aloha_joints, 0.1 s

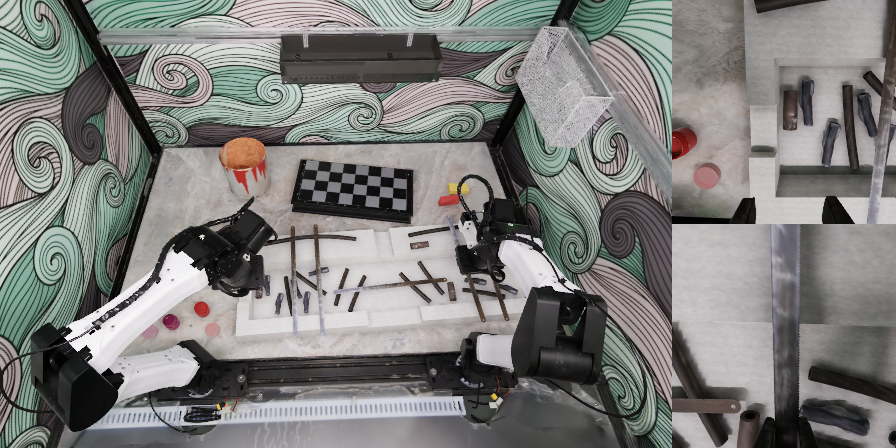R joints -10 73 42 -44 -5 -14, 244 -331 73, 27 4 -96, 9 -100 -2, 11. L joints -38 65 55 -69 -11 -40, 183 198 156, 28 1 -96, 5 -100 0, 36. Camera -180 21 918, 55 -3 -83, -4 -100 1
[-0.664, 1.129, 0.968, -1.201, -0.188, -0.704, 0.39, -0.174, 1.277, 0.730, -0.772, -0.090, -0.244, 0.12]

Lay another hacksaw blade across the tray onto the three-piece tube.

[-0.664, 1.129, 0.968, -1.201, -0.188, -0.704, 0.39, -0.189, 1.278, 0.715, -0.734, -0.076, -0.228, 0.00]
